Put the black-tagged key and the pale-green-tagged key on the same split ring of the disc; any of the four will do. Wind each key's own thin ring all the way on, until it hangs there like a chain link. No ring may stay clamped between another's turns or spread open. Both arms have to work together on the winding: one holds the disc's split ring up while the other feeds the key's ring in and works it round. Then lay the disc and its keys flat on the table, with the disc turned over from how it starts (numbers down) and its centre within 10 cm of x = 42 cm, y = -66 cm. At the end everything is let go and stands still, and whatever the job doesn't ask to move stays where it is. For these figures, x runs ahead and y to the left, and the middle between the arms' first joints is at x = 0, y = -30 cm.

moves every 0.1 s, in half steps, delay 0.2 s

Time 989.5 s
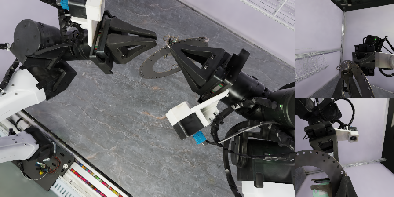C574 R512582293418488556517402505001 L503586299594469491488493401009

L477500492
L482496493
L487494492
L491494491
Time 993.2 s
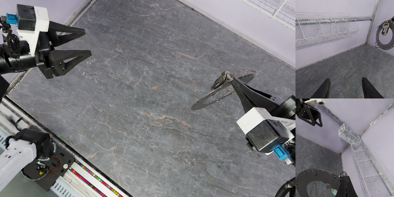C574 R539590281439512579557437553002 L467608310594514531532496405050

R558556465453518524499 L487512492500502510500
R559560462452518523499 L494502492502504506500
R559560462452518523499 L499496491502504503500
R560556461455518520499 L501490492502506503500
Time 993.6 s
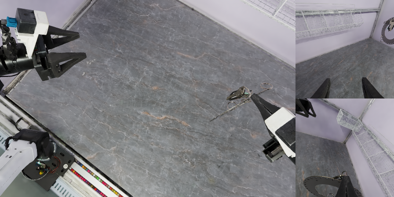C574 R549597276448524582570456556002 L464612311591521535536497407050

R560562463457518519499 L501488492
R539554476467510516499 L502488493
R541560478467510516499 L502490493
R546562479466510515499 L501492494
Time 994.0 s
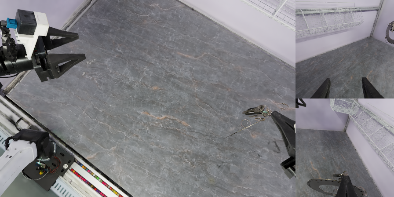C574 R559602270457535583579470553002 L463613310591522535536497407050

R540548483474508512499 L502494496
R545552480474508509499 L500496497
R546558474473508510499
R537546480479504508499
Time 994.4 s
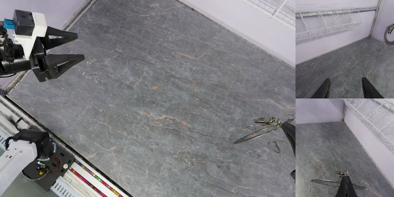C574 R567608266463545582585482549002 L463611309592522533534499406050

R545550480478506507499
R545554477476506508499
R536544481480502507499
R543550478479504508499
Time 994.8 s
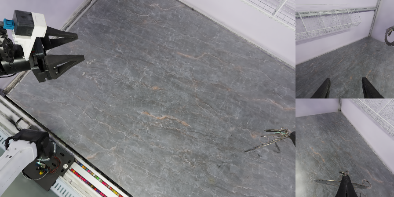C574 R575615261470554578589488543002 L463611309592522533534499406050

R545556477476504508499
R537548480481504509499
R542554476479506508499
R546556474479506508499
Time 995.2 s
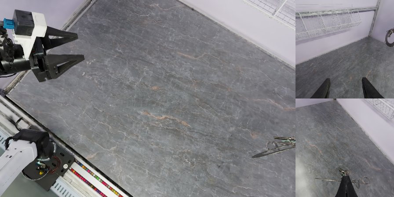C574 R584620258475562574592491538002 L463611309592522533534499406050

R537550480481504509499
R543554478479504508499
R546558474477504509499
R539550479481502509499
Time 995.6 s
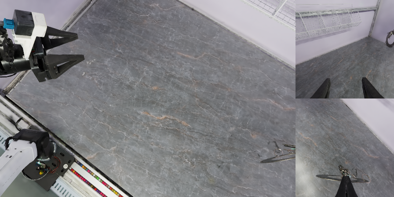C574 R592626253481569569594494533002 L463611309592522533534499406050

R544556475479504508499
R541558475479504508499
R535548480483502507499
R532548479484502509499
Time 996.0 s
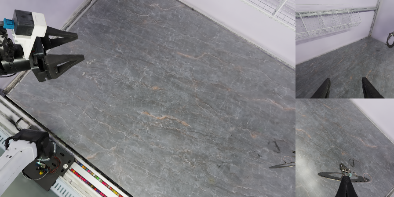C574 R600632250485576563596495528002 L463611309592522533534499406050

R526546481484500509499
R524542485487498509499
R516538488488498511499
R510534490491498511499
